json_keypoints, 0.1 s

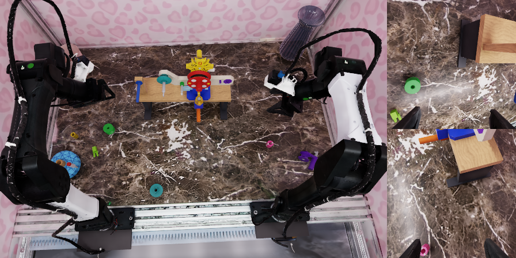R 343 -276 197, 15 59 -79, 96 -29 -4, 69. L 375 281 201, 24 -39 -89, 0 -92 40, 73. Camera 5 -2 879, 34 -1 -94, -4 -100 0
{"right": {"points": [324.8, -347.6, 291.5, 300.3, -263.2, 198.5, 385.4, -289.3, 195.0]}, "left": {"points": [346.7, 327.2, 308.4, 374.9, 238.3, 219.7, 375.1, 323.4, 183.0]}}

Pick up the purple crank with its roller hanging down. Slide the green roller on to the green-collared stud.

{"right": {"points": [297.6, -374.9, 275.7, 273.3, -306.6, 170.2, 356.3, -338.8, 167.9]}, "left": {"points": [342.7, 328.1, 279.1, 361.3, 248.2, 180.1, 364.8, 336.8, 152.6]}}
